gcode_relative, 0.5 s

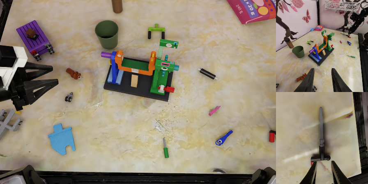R 177 -426 52, 19 -16 -97, -27 -96 10, 32. L 250 230 234, 45 -84 -29, -88 -47 0, 37. Camera -2 12 712, 41 1 -91, 1 -100 -1

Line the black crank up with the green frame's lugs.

T1 G91 G1 X8.9 Y-2.2 Z-15.6 A-0.2 B-0.6 C0.5 S33.5
T2 G91 G1 X0.0 Y0.0 Z0.0 A0.0 B0.0 C0.0 S36.6
